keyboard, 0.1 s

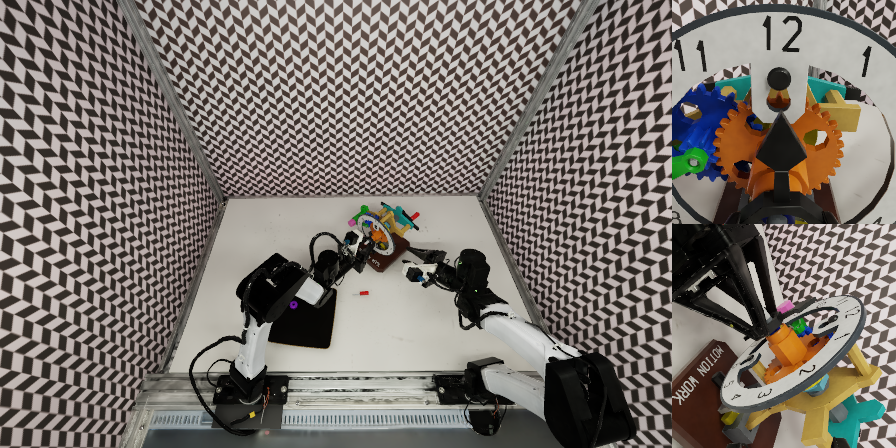R 203 694 434, -70 24 68, 23 -82 52, 37. L 90 742 515, 73 -1 68, 68 -4 -73, 34. Camera 881, -1 78 63, 100 2 0

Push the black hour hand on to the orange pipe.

R> x1 L> x34
